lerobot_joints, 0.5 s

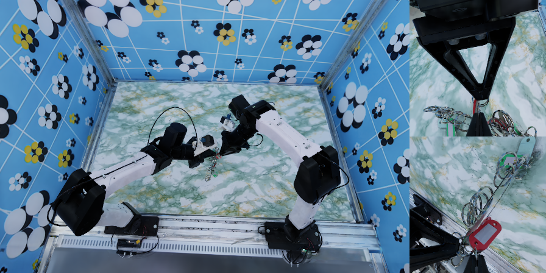R joints 33 104 91 -72 -33 18, 251 -33 159, -24 50 -83, 21 -81 -55, 3. L joints -35 78 43 0 35 27, 246 7 158, 20 -85 -48, -98 -19 -6, 1. Camera -115 12 918, 50 3 -87, 5 -100 -1
{"right_j1.pos": 33.4, "right_j2.pos": 104.0, "right_j3.pos": 91.0, "right_j4.pos": -71.9, "right_j5.pos": -33.4, "right_j6.pos": 17.7, "right_grip.pos": 3, "left_j1.pos": -35.3, "left_j2.pos": 78.3, "left_j3.pos": 42.7, "left_j4.pos": 0.4, "left_j5.pos": 34.6, "left_j6.pos": 26.9, "left_grip.pos": 1}

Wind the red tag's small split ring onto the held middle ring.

{"right_j1.pos": 34.5, "right_j2.pos": 101.3, "right_j3.pos": 87.6, "right_j4.pos": -70.9, "right_j5.pos": -33.0, "right_j6.pos": 18.8, "right_grip.pos": 0, "left_j1.pos": -35.4, "left_j2.pos": 78.0, "left_j3.pos": 42.1, "left_j4.pos": 2.6, "left_j5.pos": 35.1, "left_j6.pos": 33.4, "left_grip.pos": 0}
